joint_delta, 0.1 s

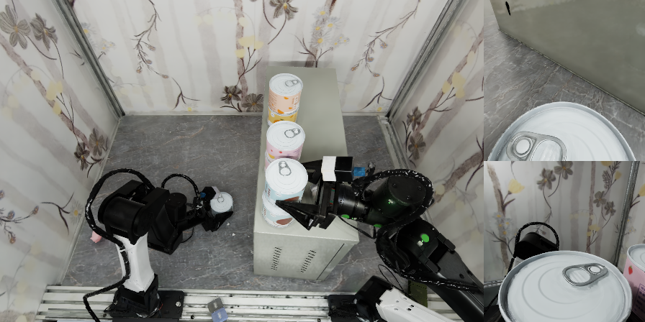R joints 40 45 57 -6 -34 2, 151 -54 446, 26 96 6, 97 -26 0, 74. L joints -16 112 16 71 35 13, 304 110 35, 53 -77 -35, -82 -58 4, 74. Camera -118 14 926, 56 3 -83, 3 -100 -2

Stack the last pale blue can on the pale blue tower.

R500500500500500499492 L477309523274480479484
